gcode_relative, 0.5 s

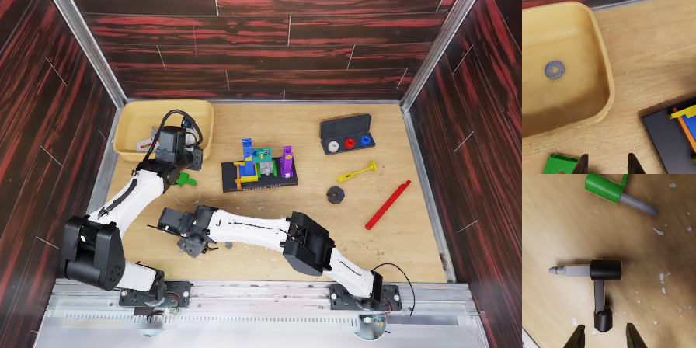R 143 193 67, 16 25 -96, 83 -56 -1, 30. L 404 212 163, 72 -13 -68, -20 -98 -3, 28. Camera -137 -15 981, 49 2 -87, 2 -100 -1

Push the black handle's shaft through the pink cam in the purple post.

T1 G91 G1 X-0.2 Y0.3 Z0.3 A0.2 B0.1 C0.1 S28.7
T2 G91 G1 X0.1 Y0.0 Z-0.7 A0.0 B0.1 C-0.1 S28.4
